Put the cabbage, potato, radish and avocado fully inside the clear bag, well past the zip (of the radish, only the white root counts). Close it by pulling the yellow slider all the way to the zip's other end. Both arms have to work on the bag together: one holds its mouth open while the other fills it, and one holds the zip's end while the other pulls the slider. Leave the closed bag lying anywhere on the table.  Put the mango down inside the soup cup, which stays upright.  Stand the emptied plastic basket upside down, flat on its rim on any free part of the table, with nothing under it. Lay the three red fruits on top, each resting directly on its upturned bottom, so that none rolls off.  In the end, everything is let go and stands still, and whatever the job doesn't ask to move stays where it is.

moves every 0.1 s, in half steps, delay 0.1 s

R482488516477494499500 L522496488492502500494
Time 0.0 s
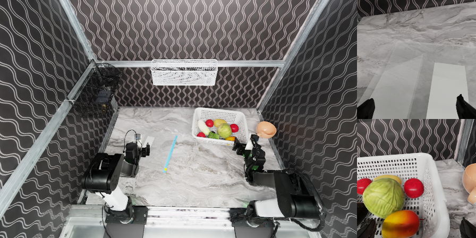C551 R595694366510520598599508489094 L436710370496545589599512499094

R464476532455488498500 L546492477483506499494
R444466548435482497500 L580480460472508499489
R435484548417478495500 L599472451466508498489
R433542531394476491500 L606476441457504504489
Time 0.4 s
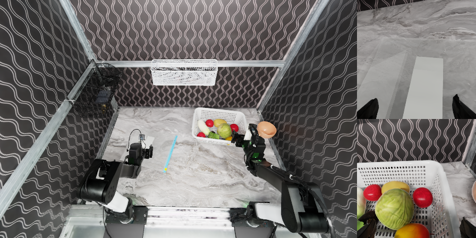C551 R589682375504531595600507494094 L446708366502552585599511491082

R434578514382472489500 L605490429450502510489
R438580500384472489500 L599502418447498519489
R440560490393470489500 L592502414449496524489
R459544470423478492500 L583496416457496531489
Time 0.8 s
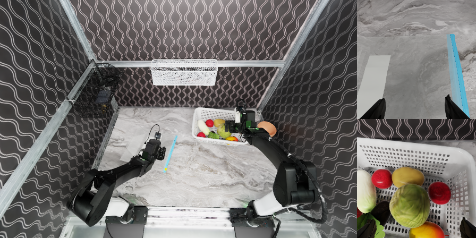C551 R578684387496573568600501505094 L473701357510569572597511476064

R477536454449484495500 L577496422466496534489
R493536442466490496500 L554502432473494536489
R495522459479492498500 L535500444480492534489
R494512476487494498500 L503500468489488526489
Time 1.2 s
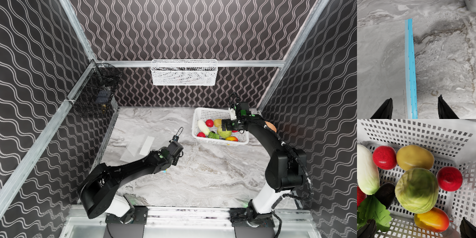C551 R576687384495584553600501509094 L489700347506579561593517468050

R494506484492494500500 L484498485496488520492
R493502490494496500500 L473498494499488514500
R493498495 L477496499501490510500
R494496500 L481494503502492509500
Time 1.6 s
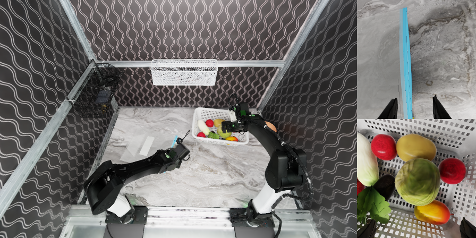C551 R576689381494587549599501511094 L490700344500582558593522469040

R496494504 L486492505504492507500
R498494507 L488492505503494506500
R500494506 L494494505
R500496506 L497498503
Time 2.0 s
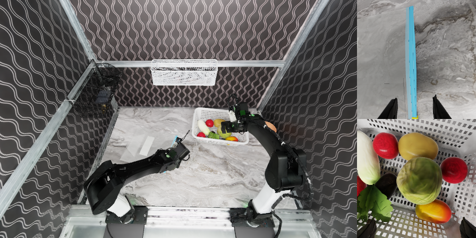C551 R575689381494587549599501511094 L488699344496581559593525472040

hold
hold
hold
hold
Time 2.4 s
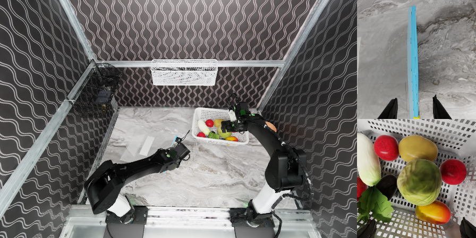C551 R575688381494587549599501511094 L488700344495581559593526473040

hold
R502526511 L506508516505500517494
R505548523 L513518532511500536494
R507572534 L517528549516500556489
R509584540501502501500 L513532553518500570491
R510582537 L507526556522500578495
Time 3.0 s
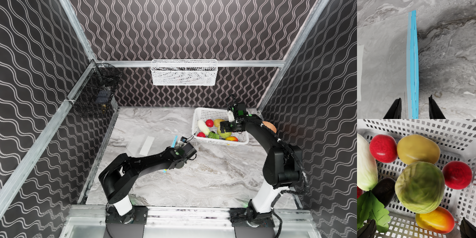C551 R575694384494587548599501512094 L492704350481577561587542475029

R507572537 L501520558524500580500
R507562537 L487518545521500568500
R507558537506502500500 L476518533517500557500
R509542524 L462518518511500539500
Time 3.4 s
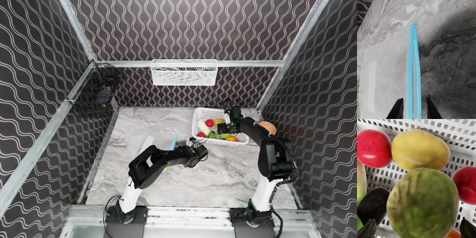C551 R574705389493588548599501512094 L495711359458560568569570480027

R511526515 L463520512507502526500
R510510508 L471512507503502516500
R511506503 L476510503502502511500
R511508501501502499494 L480506502501500510500
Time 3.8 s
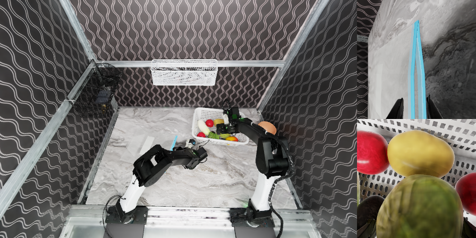C551 R574709392493587549599501512094 L493713361453553571561577482027

R511508501500502500494 L482506498500500508500
R510510499500502500489 L480506496498500510500
R509510498500502500489 L480506496498500510500
R506508497499502499489 L483506496497500508500
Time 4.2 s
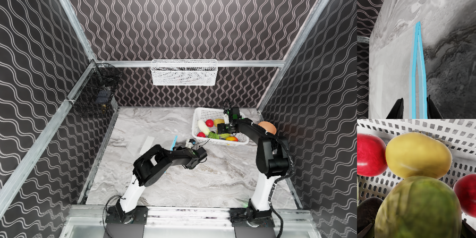C551 R575709392493586550599501511085 L492714361453552571560578483027

R504506496499500499489 L487504498
R504504496499500499494 L493502498
R504504496499500499494 L496500498
R503504497499502499494
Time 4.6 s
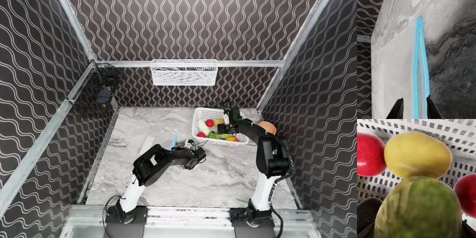C551 R575709392493586550599501511085 L491714361451552570558579482027

R502504496497500500504
R502502496
R502502496
R502502496
R502502496
R502502496
R502502496
R502502496
R500502497
R500502497
R500502497
R500502497
R500502497 L496502504501498499500
L490506509
L484508512
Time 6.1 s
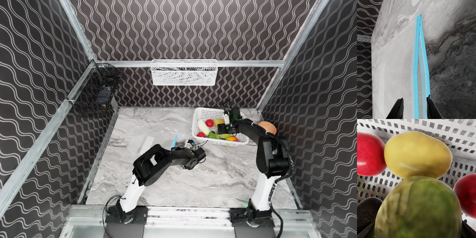C551 R575709392492586550599502512085 L490714361451552570558580482027

L481510512501498499500
L485508511
L491502511
L498498510504500496500
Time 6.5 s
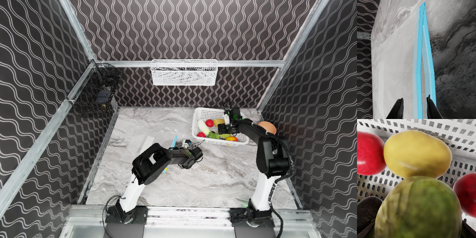C551 R575709392493587549599502512085 L486717362449551569556581482027

L504494507503500494500
L510490508505500493473
L508490506505502493473
L508490506505502493490
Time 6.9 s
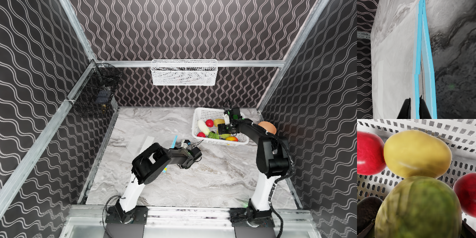C551 R575709392493587549599502512085 L485717362448551569556581482001

L508490506505500493500
L508490506503500494500
L507490505
L507492505
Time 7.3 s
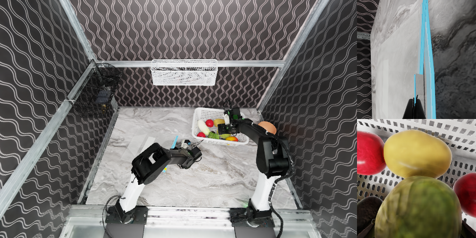C551 R575709392493587549599502512085 L486717362449551569557580482001

L506494503
L504496502
L504498502
L504498502
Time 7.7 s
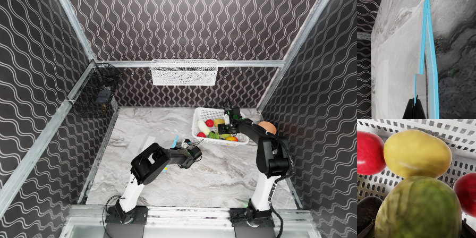C551 R575709392493587549599502512085 L486716363450551570558580483001

hold
hold
hold
hold
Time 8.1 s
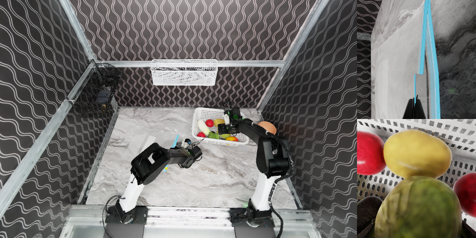C551 R575709392493587549599502512084 L486716363450551570558580483001

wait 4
R497468497 L499476501497506494499
R495436494 L496450504495512488499
R485392487503500500500 L492418510490518483499
R475352485508500503500 L492404515487522480499
R438330470522496512500 L490404522484530477499
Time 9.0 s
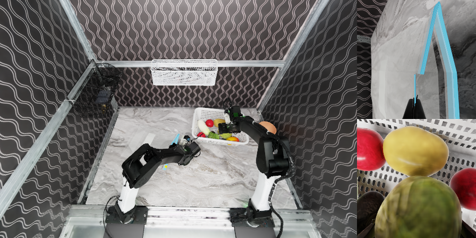C551 R575705390494590544599501511084 L485703365459557571565573480001

R403314453534490520500 L489414524480536478499
R368332438545484532500 L481418536476542476499
R352360429549482539500 L482416546474548472499
R341402429547478549500 L486410556473552468499
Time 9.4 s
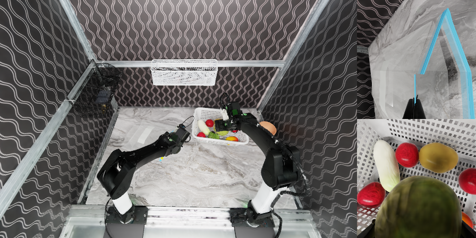C551 R559686379485583553598506518084 L478686371476567570572560466001

R330418438550476555500 L491400559476556465499
R321422443552474563500 L503412548479556468499
R313428437551468568500 L510430534480554472499
R312434433546464572500 L524468511483544481499
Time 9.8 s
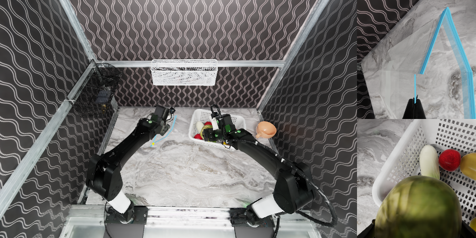C551 R536684367464569563593520532084 L472667381501574567575544450001

R314436432540462574500 L531500501488532490499
R335436437535464568500 L533526497489524497499
R356438442530466562500 L525530501492516500499
R401438463522474548500 L522524507496512498499
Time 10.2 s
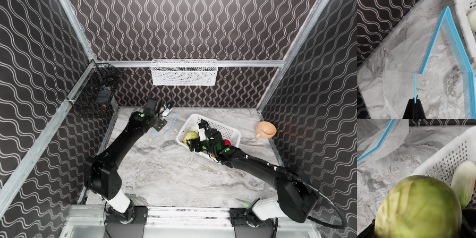C551 R515684358442551564582534547084 L472664380510577563572539442001

R440438482517482536500 L522522510497510500499
R467440490514488528500 L518516511499508499499
R474442492513490523500 L512508510
R476442492515492522500 L507496510
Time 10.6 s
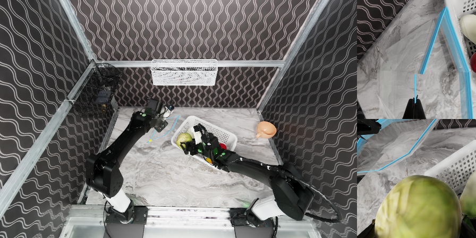C551 R508684355434544562575540552084 L474668381512579559569536438001

R476442492513490520500 L504490507506500497499
R480446493513492518500 L503492506
R486450496513494515500 L500496503
R493454501514498512500
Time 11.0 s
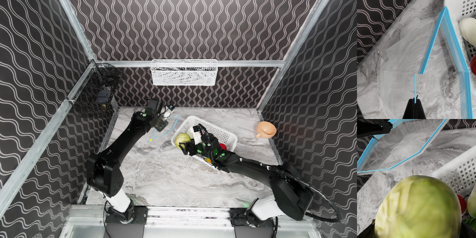C551 R505682353430540559571544555084 L475667382513578561569537438001

R498460504511502509500
R500472506508502506500
R501488504
R503500506
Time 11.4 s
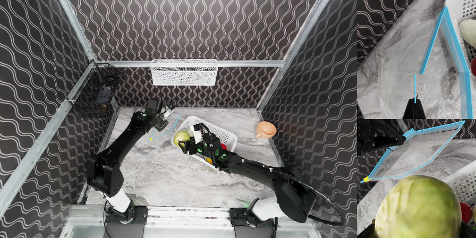C551 R504677354428534560569544558084 L475667382513578562569537438001

R504504504
R504504504
R504504504
R503504503
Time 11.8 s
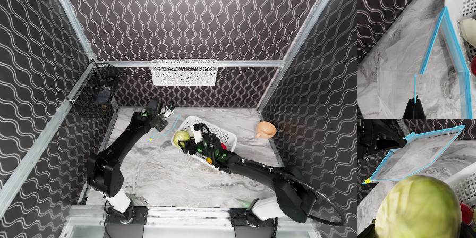C551 R504676354428533561569544558084 L475668382513578561569537438001

R503504503
R501504501
R501504501
R501504501 L499496499
R501504501 L500496500
R488480516 L500496500
R476458533 L499496499
R458442549 L500496500
R451442556
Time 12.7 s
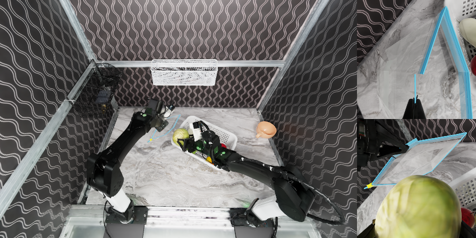C551 R501669358427531561568544559084 L475668382513578561569537438001

R448480553495500494500
R448512547490500492500
R460548531490500492500
R472564517492500494500
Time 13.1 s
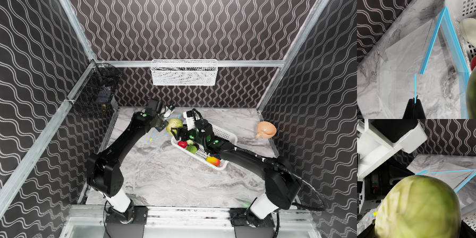C551 R493666367428531562569544558084 L475668382513578561569537438001

R481566506496500496500
R484562503
R478560509
R468556515
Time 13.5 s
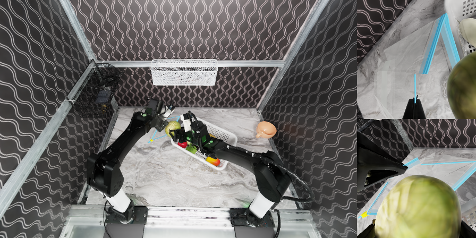C551 R492674368429535561570544556084 L475668382513578561569537438001

R459546524
R453534529
R446514536504498504500
R444512537504498504500 L504496499
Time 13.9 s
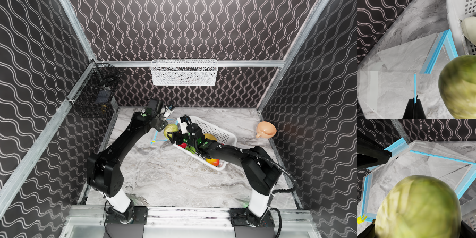C551 R487683372429535561570543556084 L474668382512578561570537439001

R446520536 L504496499
R447518534 L503496500
R446514536 L503496500
R446514536
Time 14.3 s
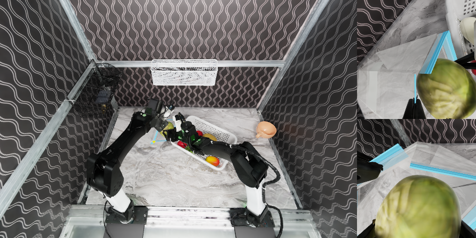C551 R481686378429535561570544557084 L474668382513578561569537438001

R461512522
R476512509
R489510499499498499514
R490508498499498499510
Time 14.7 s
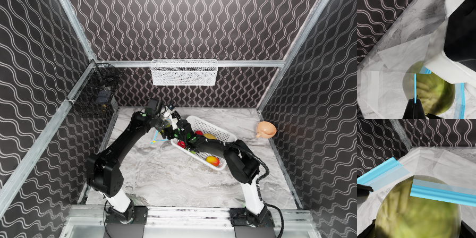C551 R476687382428533561569544557085 L475667382513578561570537438001

R490508498499498499508
R492508500
R492510500
R493512498
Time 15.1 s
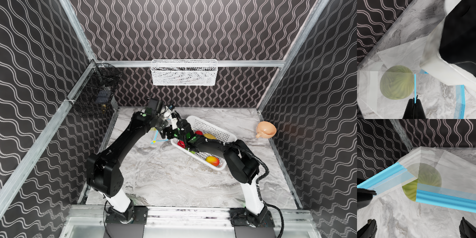C551 R476686382428533561569544558093 L475667382513578561570537438001

R496512496
R499510496
R519498483
R540488467
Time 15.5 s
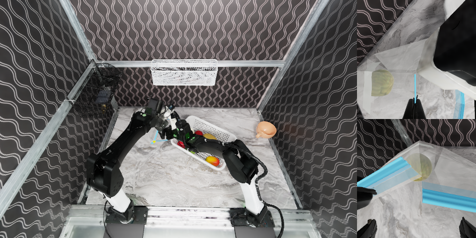C551 R475687381428533561569544558093 L475667382513578561570537438001

R559478449
R574456441
R587424438505502506494
R595406432505502506494
